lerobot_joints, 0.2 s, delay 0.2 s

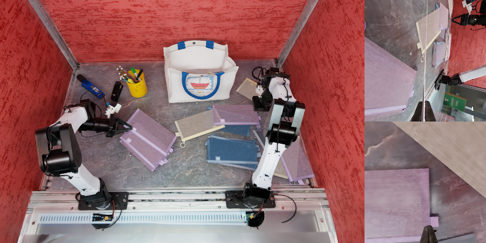R joints -14 123 98 -64 -1 -13, 401 -402 42, 0 0 -100, -1 -100 0, 0. L joints 10 98 59 -61 64 14, 282 202 121, 7 -90 -44, 1 -44 90, 3. Camera -142 -30 982, 47 0 -88, -1 -100 -1
{"right_j1.pos": -13.7, "right_j2.pos": 123.3, "right_j3.pos": 97.5, "right_j4.pos": -64.3, "right_j5.pos": -1.3, "right_j6.pos": -13.1, "right_grip.pos": 0, "left_j1.pos": 10.3, "left_j2.pos": 98.4, "left_j3.pos": 59.1, "left_j4.pos": -61.2, "left_j5.pos": 64.0, "left_j6.pos": 14.1, "left_grip.pos": 4}

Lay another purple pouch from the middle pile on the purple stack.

{"right_j1.pos": -13.7, "right_j2.pos": 123.3, "right_j3.pos": 97.5, "right_j4.pos": -64.3, "right_j5.pos": -1.3, "right_j6.pos": -13.1, "right_grip.pos": 0, "left_j1.pos": 19.0, "left_j2.pos": 105.3, "left_j3.pos": 63.5, "left_j4.pos": -83.6, "left_j5.pos": 60.6, "left_j6.pos": 39.6, "left_grip.pos": 0}
